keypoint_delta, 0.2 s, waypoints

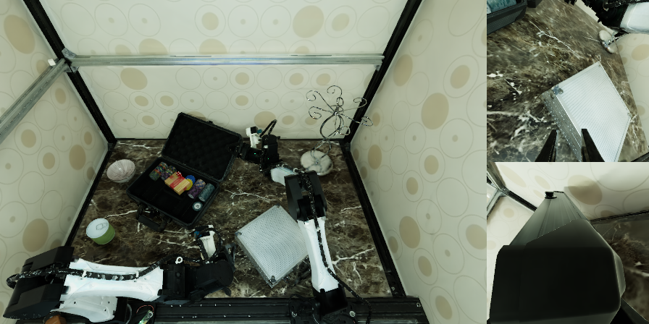R -42 780 713, -89 15 44, 36 81 47, 75. L -37 759 281, 41 52 75, 81 -58 -4, 24. Camera 892, 1 77 64, 100 -1 0

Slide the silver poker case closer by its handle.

R500500500499496500503503503 L500500500496503500504497500
